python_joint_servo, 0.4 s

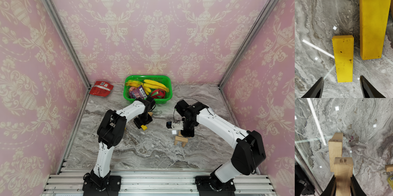R joints 32 92 75 -73 0 -48, 235 -159 131, -2 -1 -100, 98 -19 -1, 24. L joints -32 123 94 -62 0 -68, 338 90 37, -1 2 -100, 58 -81 -2, 59. Camera -109 58 897, 62 0 -78, 0 -100 0
right.servo_j([0.562, 1.598, 1.301, -1.278, 0.007, -0.831])
right.gripper.move(0.024)
left.servo_j([-0.562, 2.147, 1.644, -1.090, -0.006, -1.186])
left.gripper.move(0.059)

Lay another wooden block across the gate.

right.servo_j([0.631, 1.569, 1.182, -1.162, -0.004, -0.723])
right.gripper.move(0.000)
left.servo_j([-0.575, 2.168, 1.579, -0.991, -0.008, -1.219])
